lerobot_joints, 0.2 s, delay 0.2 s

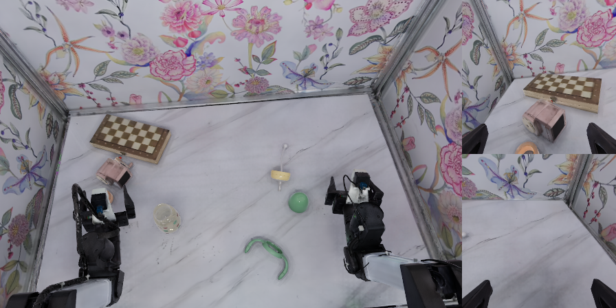R joints 0 89 14 57 12 -2, 362 -340 99, 93 -22 -29, -20 -97 10, 93. L joints -1 90 13 73 -12 12, 370 329 150, 98 18 -6, 16 -96 -22, 93. Camera 50 2 902, 47 -2 -88, -8 -100 -2
{"right_j1.pos": -0.1, "right_j2.pos": 88.7, "right_j3.pos": 14.2, "right_j4.pos": 57.1, "right_j5.pos": 12.5, "right_j6.pos": -2.5, "right_grip.pos": 100, "left_j1.pos": -1.1, "left_j2.pos": 90.3, "left_j3.pos": 12.7, "left_j4.pos": 73.1, "left_j5.pos": -11.5, "left_j6.pos": 12.1, "left_grip.pos": 100}

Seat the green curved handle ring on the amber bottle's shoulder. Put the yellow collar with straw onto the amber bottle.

{"right_j1.pos": 3.3, "right_j2.pos": 83.4, "right_j3.pos": 19.6, "right_j4.pos": 39.7, "right_j5.pos": 15.4, "right_j6.pos": 0.9, "right_grip.pos": 100, "left_j1.pos": -4.1, "left_j2.pos": 79.2, "left_j3.pos": 15.7, "left_j4.pos": 52.9, "left_j5.pos": -12.4, "left_j6.pos": 12.5, "left_grip.pos": 78}
